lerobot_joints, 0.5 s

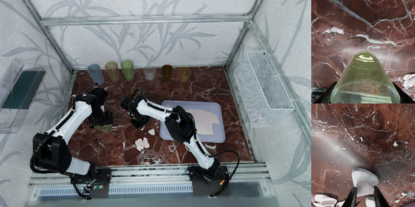R joints 52 133 110 -69 0 9, 272 44 31, -3 -3 -100, 69 -73 0, 26. L joints -14 85 66 -71 0 -27, 241 241 122, -1 0 -100, 21 -98 0, 72. Camera -132 -36 963, 51 0 -86, -2 -100 -1
{"right_j1.pos": 52.4, "right_j2.pos": 133.2, "right_j3.pos": 110.1, "right_j4.pos": -68.5, "right_j5.pos": 0.0, "right_j6.pos": 8.5, "right_grip.pos": 27, "left_j1.pos": -14.4, "left_j2.pos": 85.1, "left_j3.pos": 66.2, "left_j4.pos": -70.6, "left_j5.pos": -0.1, "left_j6.pos": -26.8, "left_grip.pos": 76}

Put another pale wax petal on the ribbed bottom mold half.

{"right_j1.pos": 52.8, "right_j2.pos": 133.4, "right_j3.pos": 110.2, "right_j4.pos": -67.7, "right_j5.pos": 0.0, "right_j6.pos": 8.4, "right_grip.pos": 16, "left_j1.pos": -14.4, "left_j2.pos": 85.1, "left_j3.pos": 66.2, "left_j4.pos": -70.6, "left_j5.pos": -0.1, "left_j6.pos": -26.8, "left_grip.pos": 55}
